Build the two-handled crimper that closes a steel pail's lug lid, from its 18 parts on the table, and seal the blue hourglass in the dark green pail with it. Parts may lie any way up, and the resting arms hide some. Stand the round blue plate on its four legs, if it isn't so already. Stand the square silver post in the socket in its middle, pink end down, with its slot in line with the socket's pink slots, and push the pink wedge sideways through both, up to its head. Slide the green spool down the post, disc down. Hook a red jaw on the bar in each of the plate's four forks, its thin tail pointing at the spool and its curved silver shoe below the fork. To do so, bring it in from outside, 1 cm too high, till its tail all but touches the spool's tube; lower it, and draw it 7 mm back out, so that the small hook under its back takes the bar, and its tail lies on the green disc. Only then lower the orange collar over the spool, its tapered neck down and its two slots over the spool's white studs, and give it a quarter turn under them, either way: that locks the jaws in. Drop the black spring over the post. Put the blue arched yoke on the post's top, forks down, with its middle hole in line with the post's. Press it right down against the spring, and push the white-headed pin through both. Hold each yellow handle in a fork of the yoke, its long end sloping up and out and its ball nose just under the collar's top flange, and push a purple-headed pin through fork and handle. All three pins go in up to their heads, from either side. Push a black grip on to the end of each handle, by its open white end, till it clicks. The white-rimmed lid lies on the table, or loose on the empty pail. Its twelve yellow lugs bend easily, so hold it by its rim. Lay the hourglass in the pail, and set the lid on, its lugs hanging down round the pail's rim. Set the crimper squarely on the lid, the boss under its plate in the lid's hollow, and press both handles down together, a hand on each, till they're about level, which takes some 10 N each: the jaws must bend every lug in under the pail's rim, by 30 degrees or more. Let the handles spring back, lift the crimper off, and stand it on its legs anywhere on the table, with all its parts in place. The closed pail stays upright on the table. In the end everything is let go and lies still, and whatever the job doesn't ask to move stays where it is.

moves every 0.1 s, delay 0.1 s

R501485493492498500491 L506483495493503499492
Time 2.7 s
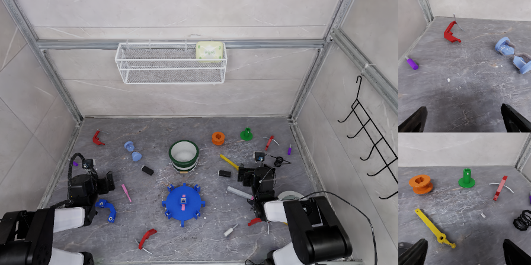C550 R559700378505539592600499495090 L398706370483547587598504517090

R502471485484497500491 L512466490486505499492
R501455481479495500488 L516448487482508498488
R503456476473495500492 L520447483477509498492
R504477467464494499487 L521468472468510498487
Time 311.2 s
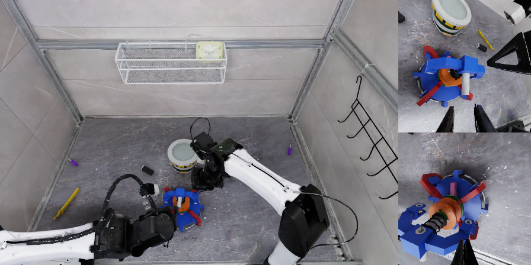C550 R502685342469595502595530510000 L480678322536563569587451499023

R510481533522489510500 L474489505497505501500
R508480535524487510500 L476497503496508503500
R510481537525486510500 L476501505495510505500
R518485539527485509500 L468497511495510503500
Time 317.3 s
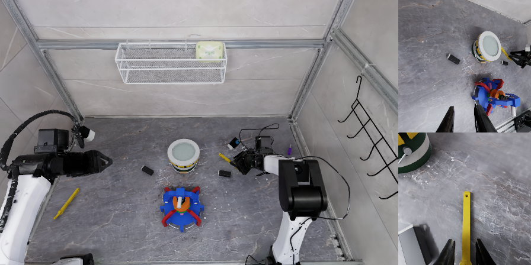C550 R540714393447570548566498575026 L424661355542574553589455493023

R496519506
R496518506
R498516505
R499514503
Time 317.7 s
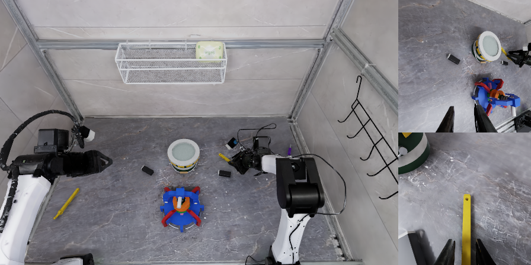C550 R539716395447570548566498575026 L424661355542574553589455493023

R500514501
R501514501
R501514500
R500514500
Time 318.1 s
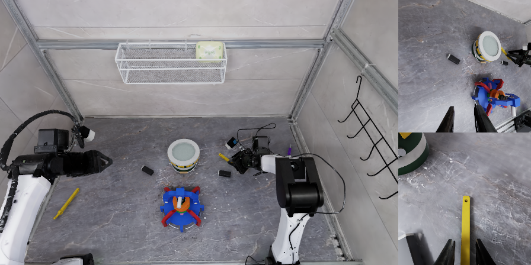C550 R539716395447570549567498575026 L424661355542574553589455493023

R500512500
R500508500
R500503500
hold
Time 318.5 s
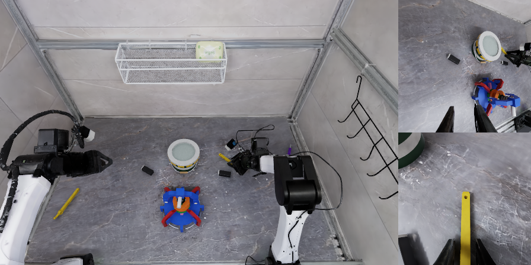C550 R539719395448571548567499574026 L424661355542574553589455493023

hold
hold
hold
R500501499500499501495
R500501499500499501495
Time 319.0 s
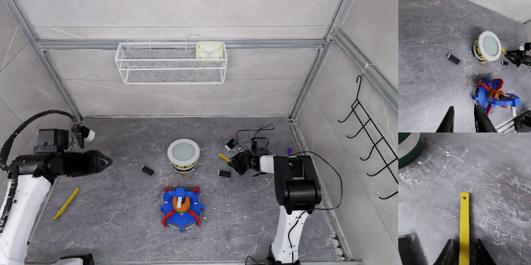C550 R539719395448571548568499574025 L424661355542574553589455493023

R500501499500499501495
R500501499500499501495
R500500498500499501495
R500500498500499501495
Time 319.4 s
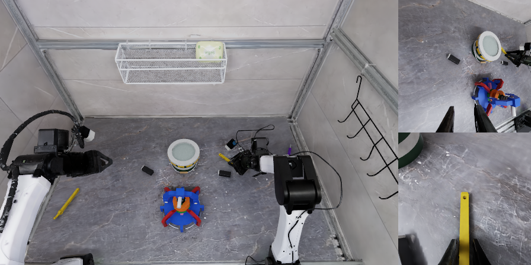C550 R539719395448571548568499574018 L424661355542574553589455493023

R499500498500499500495
R499500499500499500495
R500500499500500500495
R500500499500500500495
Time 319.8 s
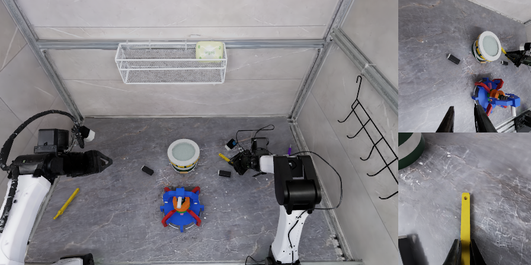C550 R538719395448570548567499574012 L424661355542574553589455493023

R500501499499500500495
R500501499500500500495
R500501499499500500507
hold
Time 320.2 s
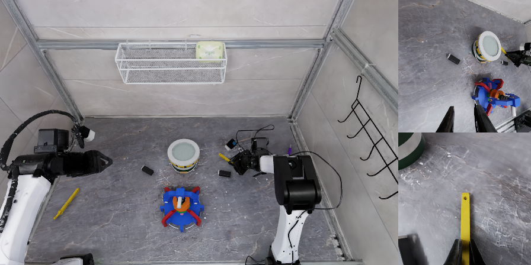C550 R538719395448570548567499574011 L424661355542574553589455493023

hold
hold
hold
R502486498500500500490 L512504506497497494500
R504471496 L524507512493494489500
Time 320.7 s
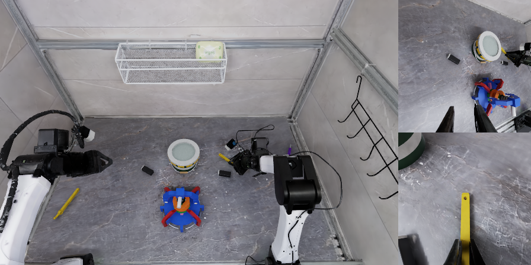C550 R538719395447570548567499574011 L425661355542574553589455493023

R504469496 L524507513493494488500
R508458492503499499490 L523504516493491487500
R512451490506498499490 L523501517494490486500
R514451486507498499490 L525500517494490485500
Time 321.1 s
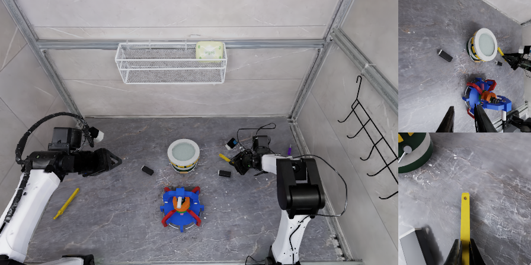C550 R539713392447571546566501575011 L432665358547574548584446501023

R497457488513494499490 L531503519492489482500
R479468489516490498490 L535504522490488479500
R467476492520487497490 L540504524489487477500
R458474499524485497490 L542504526489486476500
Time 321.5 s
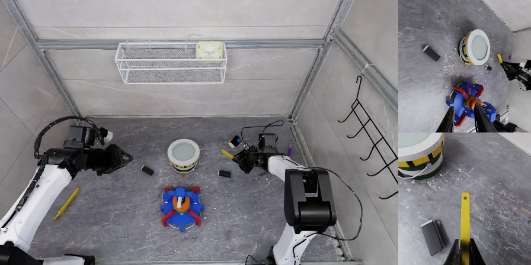C550 R539703388446567550562492578011 L441668363553571546575435514023

R458467504528485498490 L542502526489486475500
R460462508531486498490 L542500527489485475500
R461460509532487498490 L542499528489485475500
R460459509532487498490 L542499527489486475500
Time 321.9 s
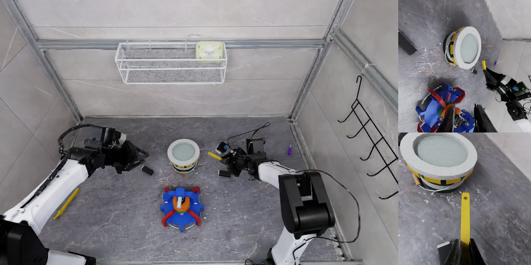C550 R525700386438559552548476584011 L454673369562566543558425532023

R460459509532487499490 L542499527489486474504
R461459508533488499490 L542499527489486474500
R462462507532488498490 L543498527489486474500
R462466507531489498490 L543497527490486474500
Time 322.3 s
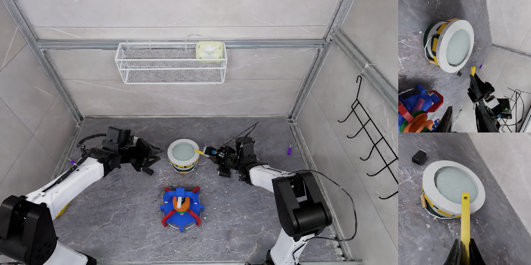C550 R511693386430546554533454582011 L467677375569558544536420548026

R475474508523493499490 L530493521493490480500
R477478508521494499490 L516490515497493486500
R479477508520495499490 L506487510500495492500
R477475508521495499490 L503488507502497494500
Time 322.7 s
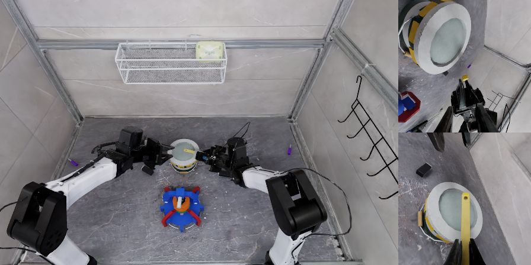C550 R502689385424536554523438575011 L476679379574550545519420557026

R481476508517496500490 L502491505501498496500
R485475510516498501490 L501493504501498497500
R487476511515499501490 L501495503
R486477509514498501490 L501496502
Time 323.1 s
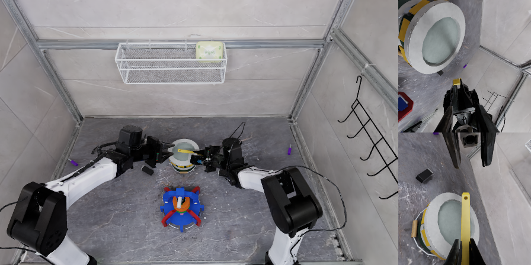C550 R496686385421531552517429569011 L476677381574547547515419557026

R487479508513498501490 L500497501
R489479508512499501490
R489480508511499501490
R488480507511499502490
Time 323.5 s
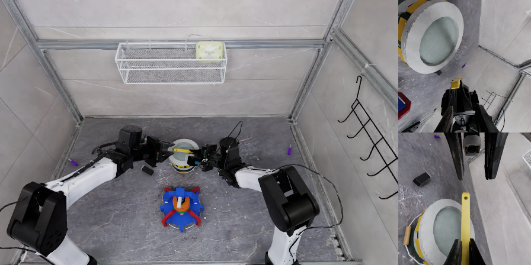C550 R493685385419528551514425564011 L476676381575547547514419557026

R489481507510499502490
R492482507509500502490
R495483507508500502490
R496483507507501502490
